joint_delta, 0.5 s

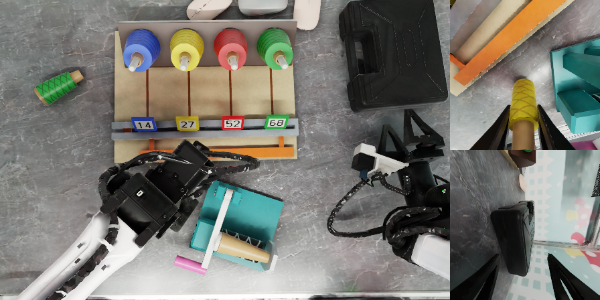R joints -22 108 22 72 -27 -90, 396 -374 76, 97 12 -22, 23 -6 97, 71. L joints -43 106 77 -60 1 -6, 248 79 63, 1 -1 -100, -57 -82 0, 38. Camera 278 -4 719, 10 -3 -99, 0 -100 3

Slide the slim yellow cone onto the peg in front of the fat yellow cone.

R500500500500500500499 L504495586394493506462
